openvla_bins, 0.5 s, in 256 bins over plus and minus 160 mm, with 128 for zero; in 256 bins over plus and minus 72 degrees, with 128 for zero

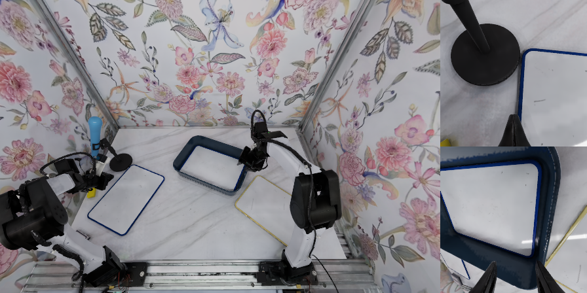R 103 87 806, -38 46 81, 83 56 7, 41. L -515 144 851, 23 0 97, 95 22 -22, 0. Camera 794, 0 -64 -77

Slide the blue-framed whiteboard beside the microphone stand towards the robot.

128 128 128 128 128 128 111 127 138 142 128 128 127 0
